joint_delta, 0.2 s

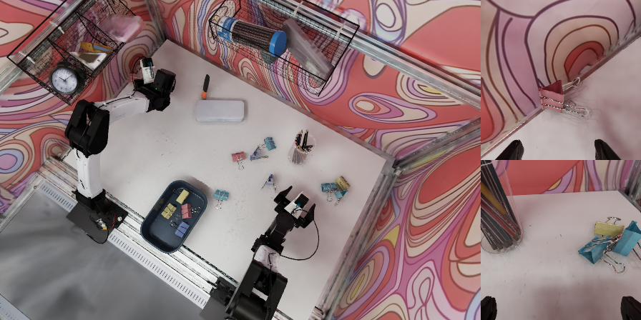R joints 3 98 24 53 10 3, 408 -309 72, 93 -12 -34, -13 -99 1, 94. L joints 1 126 85 -11 -60 -21, 486 461 81, 27 87 -41, 80 -44 -41, 52. Camera 156 -215 1037, 26 16 -95, 53 -85 0

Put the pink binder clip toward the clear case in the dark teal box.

L511520514507475477501
